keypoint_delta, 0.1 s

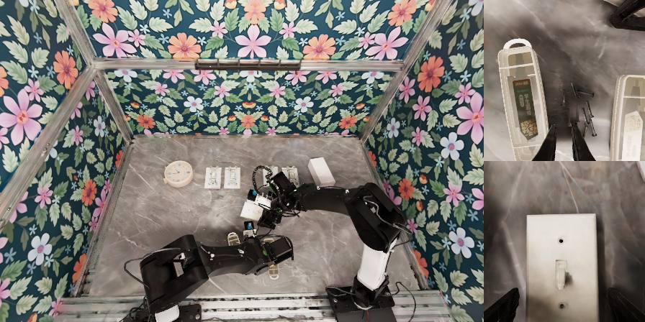R 97 898 438, -46 88 13, 31 2 95, 88. L 42 889 275, -7 92 39, 99 2 13, 15. Camera 923, 1 79 61, 100 -2 0

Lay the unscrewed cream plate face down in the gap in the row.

R502505498500501508496498500 L488453511538501483530512481
